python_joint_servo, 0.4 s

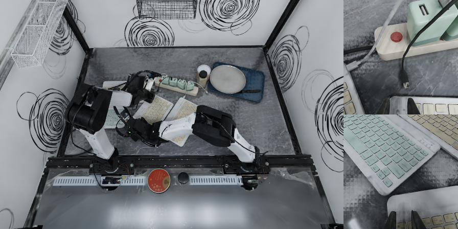R joints 74 129 82 6 21 17, 192 232 33, 51 59 -63, 76 -65 1, 21. L joints -24 101 45 13 10 7, 387 137 36, 60 -36 -72, -51 -86 0, 21. Camera -168 28 854, 45 0 -89, -1 -100 -1
right.servo_j([1.300, 2.248, 1.432, 0.111, 0.361, 0.304])
right.gripper.move(0.021)
left.servo_j([-0.415, 1.763, 0.785, 0.222, 0.174, 0.121])
left.gripper.move(0.021)

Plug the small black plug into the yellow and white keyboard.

right.servo_j([1.294, 2.262, 1.481, 0.143, 0.379, 0.291])
right.gripper.move(0.022)
left.servo_j([-0.413, 1.749, 0.781, 0.251, 0.185, 0.125])
left.gripper.move(0.022)
